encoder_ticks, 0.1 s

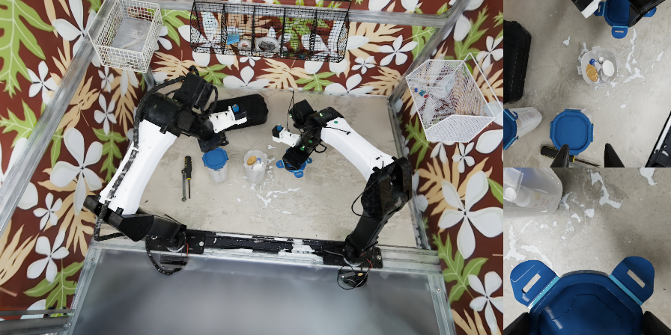R joints 32 102 90 -69 -9 -25, 291 -84 141, 3 20 -98, 86 -51 -8, 85. L joints -25 78 101 -84 15 37, 239 144 317, 31 -43 -85, -90 -43 -11, 26. Camera -178 43 944, 47 2 -88, 7 -100 2
2418,3208,3068,1263,1950,1763,85,1760,2941,3199,1093,2215,2467,26

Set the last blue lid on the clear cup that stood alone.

2505,3193,3156,1222,1942,1637,81,1760,2941,3199,1093,2215,2467,26
